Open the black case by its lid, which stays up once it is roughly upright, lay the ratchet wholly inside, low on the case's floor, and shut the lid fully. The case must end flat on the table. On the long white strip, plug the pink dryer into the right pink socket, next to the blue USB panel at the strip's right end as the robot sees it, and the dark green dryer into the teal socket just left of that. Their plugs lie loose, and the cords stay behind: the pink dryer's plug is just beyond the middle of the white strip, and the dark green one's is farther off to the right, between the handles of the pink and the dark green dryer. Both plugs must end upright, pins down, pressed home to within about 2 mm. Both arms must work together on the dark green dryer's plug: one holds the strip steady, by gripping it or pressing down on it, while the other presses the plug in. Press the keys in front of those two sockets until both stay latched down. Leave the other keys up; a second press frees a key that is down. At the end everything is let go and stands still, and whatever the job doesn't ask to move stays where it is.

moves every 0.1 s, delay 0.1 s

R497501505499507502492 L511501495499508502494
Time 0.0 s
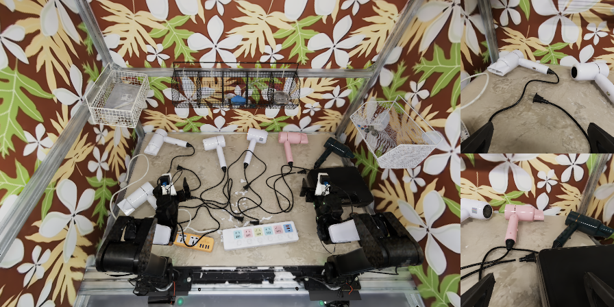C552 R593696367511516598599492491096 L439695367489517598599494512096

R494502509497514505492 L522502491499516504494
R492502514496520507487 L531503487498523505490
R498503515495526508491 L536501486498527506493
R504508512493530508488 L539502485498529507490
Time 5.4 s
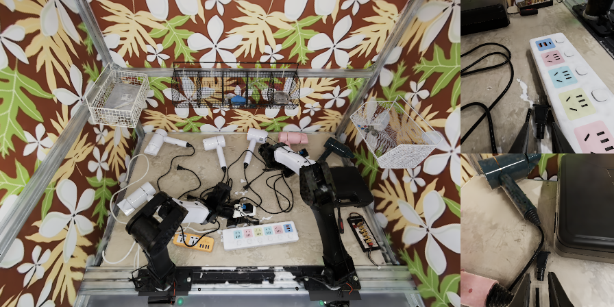C552 R585711393581554522522506403020 L523713329586550491485507401025

R501520499495500498500 L501514501496500502500
R502524499494501498500 L502513499497500502500
R504528500494501497500 L504510500498501501500
R504527500494501497500 L504506500
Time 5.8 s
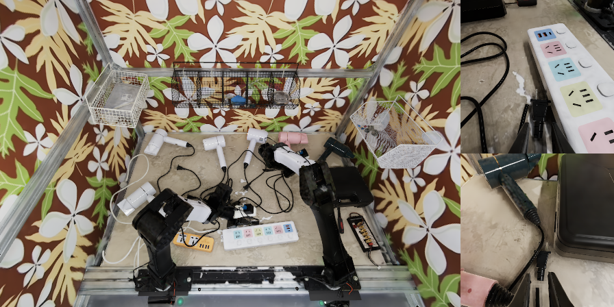C552 R585712393581554522522505403020 L523717329585552489485503401025

R506526499494501497500 L504506501499500501500
R507523500495502498500 L503505500499500500500
R506522500495502498500 L503505500
R507522501495502498500 L502507500499500501500
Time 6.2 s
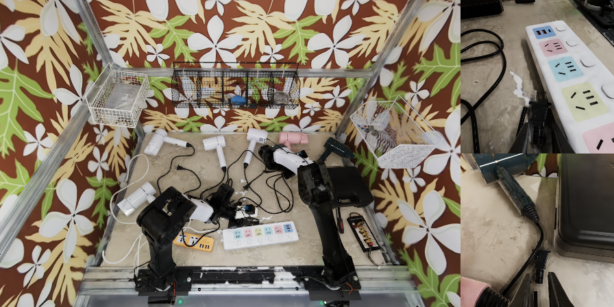C552 R587716393582554519522502402020 L525719329584552487483502401025

R508522499495502498500 L502509500498500502500
R509521499495502498500 L501509500498500502500
R509520499495502498500 L499509499498499503500
R507520499495502498500 L496509498498499503500
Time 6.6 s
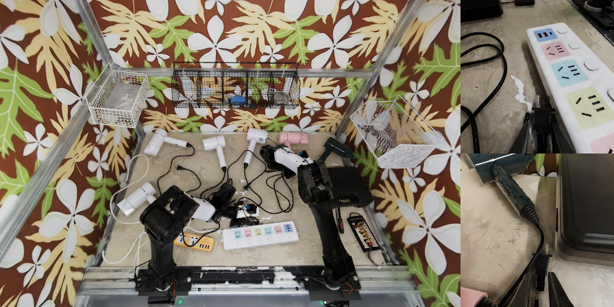C552 R589717393583553518520502402020 L526719330584552486482502402025

R504519499496501499500 L496509497498499503500
R502518498496501499500 L496508497498499503500
R502517497496500498500 L496509497497499503500
R502517497496500498500 L496508497498499503500
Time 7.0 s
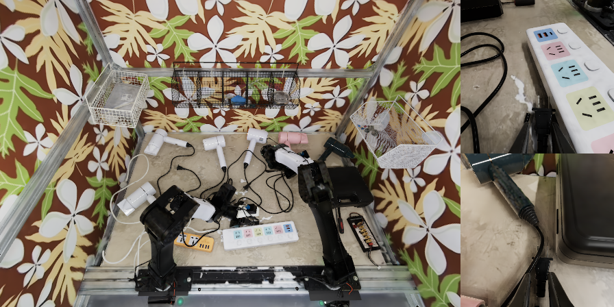C552 R589718394583553517519502402020 L526719330584552486482502402025

R502517497496500499500 L496508497498499503500
R502516497496500499500 L496508497498499503500
R501513498497501499500 L496508497498499503500
R501507499 L496508497498499503500
L496508497498499503500
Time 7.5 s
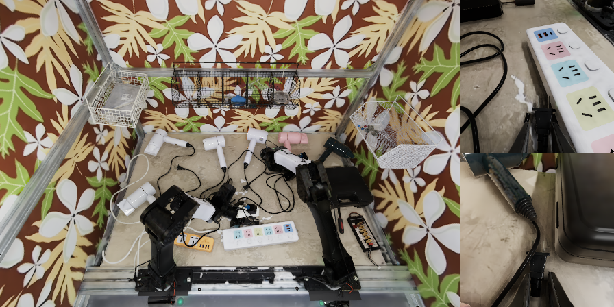C552 R590722393584552515519498402020 L526719330584552486482502402025

L496508497498499503500
L496508497498499503500
L496508497498499503500
L496508497498499503500
R499501499 L496507497498499503500
